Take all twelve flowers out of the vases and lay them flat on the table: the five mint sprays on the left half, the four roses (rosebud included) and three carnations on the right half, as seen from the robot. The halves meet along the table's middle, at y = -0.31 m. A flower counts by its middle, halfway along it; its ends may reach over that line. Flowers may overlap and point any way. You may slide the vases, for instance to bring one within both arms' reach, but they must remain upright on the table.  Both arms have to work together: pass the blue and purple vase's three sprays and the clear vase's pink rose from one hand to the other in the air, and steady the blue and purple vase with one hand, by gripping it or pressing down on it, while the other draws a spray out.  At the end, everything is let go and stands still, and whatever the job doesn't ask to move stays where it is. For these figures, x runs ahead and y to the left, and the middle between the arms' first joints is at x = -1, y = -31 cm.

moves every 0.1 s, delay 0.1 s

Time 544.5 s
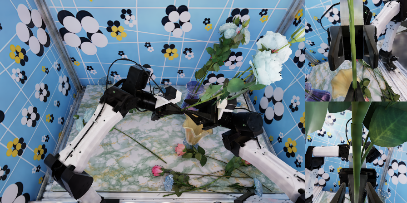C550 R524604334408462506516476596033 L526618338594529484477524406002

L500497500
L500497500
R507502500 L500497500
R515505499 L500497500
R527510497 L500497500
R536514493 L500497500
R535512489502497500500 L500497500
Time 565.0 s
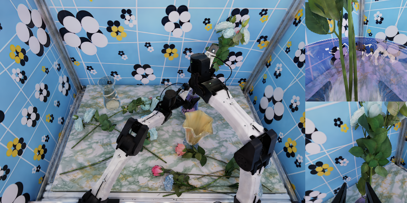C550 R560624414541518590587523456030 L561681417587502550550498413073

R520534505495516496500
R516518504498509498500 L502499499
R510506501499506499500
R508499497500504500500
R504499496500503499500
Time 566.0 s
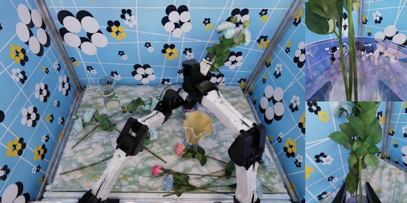C550 R564634415555520581579518442030 L561681417587502549549499413073

R500503499
R500503499
R500503499
R500502500
hold
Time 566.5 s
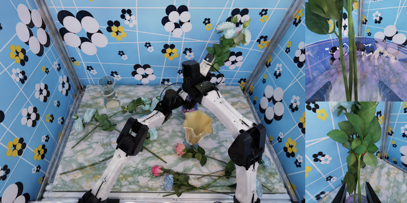C550 R564635415556521580579516441030 L561681417588502548548499412073

R500498500
R499498500
R499498500
R500498500
R500498500
R500498500
R499498500
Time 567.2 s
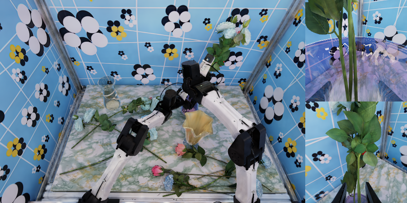C550 R564635415556521580579516441030 L561681417588502548548499412073

R500498500
R500498500
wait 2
R505500506
R511501513501500501500
R517503520
R520505526
R517508529501499501500
R513511530
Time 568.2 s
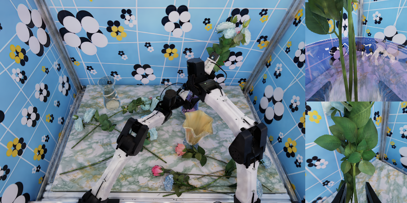C550 R571635418557521579577518439030 L561681417588502548548499412073

R508510527500497501500
R506508523500497500500
R503505518
R501504514
R498503511
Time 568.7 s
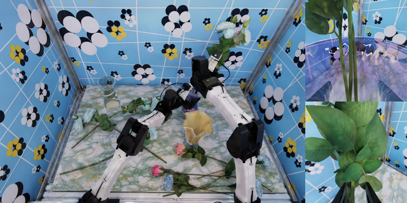C550 R575638425557521579578518439030 L561681417588502548548499412073

R498503509
R498503508
R498504507
R499504507
R499504506
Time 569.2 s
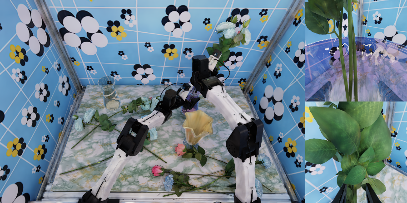C550 R575638427556521580578518440030 L561681417588502548548499412073

R500503504
hold
R500498500
hold
hold
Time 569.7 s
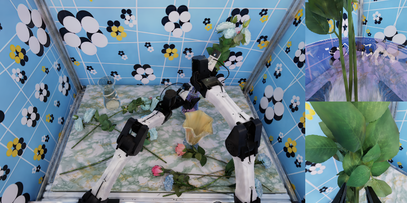C550 R575639428556521580579518441030 L561681417588502548548499412073

hold
R503500502
R505501505
R506501506
R505503506
R502504504
R500504502
